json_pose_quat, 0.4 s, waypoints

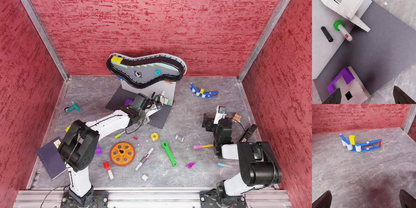R 388 -318 99, 93 -8 -35, -9 -100 -1, 91. L 408 52 100, 58 -23 -78, -79 -39 -47, 69. Camera -132 21 962, 57 -3 -82, -1 -100 3
{"right": {"position": [0.388, -0.318, 0.099], "rotation": [0.023, 0.821, -0.041, 0.568], "gripper": 0.091}, "left": {"position": [0.408, 0.052, 0.100], "rotation": [0.080, -0.770, 0.547, -0.319], "gripper": 0.069}}

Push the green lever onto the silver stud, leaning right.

{"left": {"position": [0.356, -0.003, 0.100], "rotation": [0.135, -0.634, 0.738, -0.190]}}
